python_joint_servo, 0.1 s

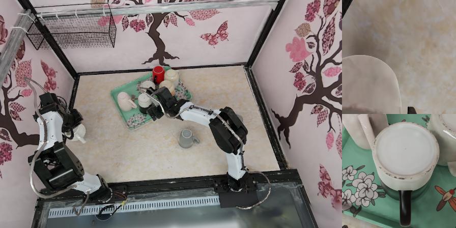R joints 42 114 80 -11 -2 0, 398 52 108, 50 49 -71, 68 -73 -3, 90. L joints 25 88 71 -54 9 -8, 319 428 142, 33 2 -94, 51 -84 17, 9. Camera -130 -11 956, 49 -2 -87, -7 -100 -2
right.servo_j([0.727, 1.989, 1.399, -0.200, -0.042, -0.001])
right.gripper.move(0.090)
left.servo_j([0.438, 1.544, 1.233, -0.942, 0.150, -0.142])
left.gripper.move(0.009)

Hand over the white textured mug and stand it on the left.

right.servo_j([0.728, 1.979, 1.425, -0.136, -0.011, -0.008])
left.servo_j([0.456, 1.586, 1.157, -0.970, 0.150, -0.086])
left.gripper.move(0.000)
